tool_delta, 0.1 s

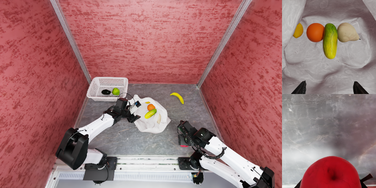R 305 794 250, 4 97 25, 100 -2 -5, 57. L -20 736 423, 65 65 39, 49 3 -87, 61. Camera 883, 1 77 64, 100 -1 0

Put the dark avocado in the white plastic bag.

R510479479501507510459 L486508466495493502513
